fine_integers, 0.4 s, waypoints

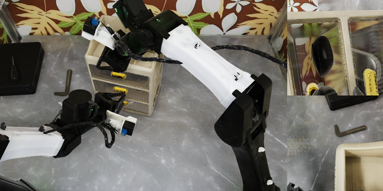R 361 118 254, 19 69 -69, 96 -27 1, 41. L 320 75 118, 71 -61 -35, -27 21 -94, 33. Camera -125 4 779, 57 0 -82, 0 -100 0
36058,11835,25445,-20069,-15321,-8583,4100,31966,7487,11752,-9557,20416,-14335,3336

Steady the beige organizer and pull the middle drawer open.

36458,11333,23909,-20617,-15234,-8140,4108,33148,7780,13343,-9486,19677,-14604,2594
